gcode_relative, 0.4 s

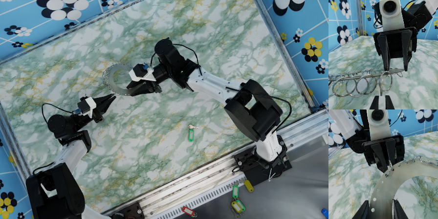R 418 36 102, -7 98 -18, 98 4 -19, 27. L 428 114 93, 17 -99 -2, -99 -17 1, 7. Camera 281 -23 815, 4 -2 -100, -42 -91 0

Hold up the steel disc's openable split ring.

T1 G91 G1 X0.0 Y0.0 Z0.0 A0.0 B0.0 C0.0 S0.0
T2 G91 G1 X-0.1 Y0.0 Z-0.2 A0.2 B0.0 C-0.1 S6.6
